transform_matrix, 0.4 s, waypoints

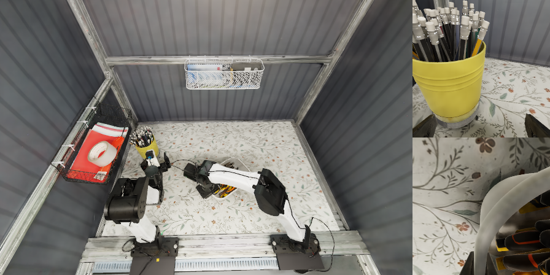R 225 59 46, 6 -10 -99, 55 -83 11, 6. L 398 342 117, 96 21 -16, 23 -97 6, 89. Camera -89 76 884, 62 -1 -78, -2 -100 -1
right matrix: 0.831 0.553 0.061 0.225 0.556 -0.825 -0.097 0.059 -0.003 0.114 -0.993 0.046; gripper: 0.006
left matrix: 0.145 0.226 0.963 0.398 0.091 -0.973 0.214 0.342 0.985 0.057 -0.162 0.117; gripper: 0.089

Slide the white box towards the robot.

right matrix: 0.809 0.577 0.111 0.215 0.585 -0.809 -0.062 0.090 0.054 0.115 -0.992 0.056; gripper: 0.000
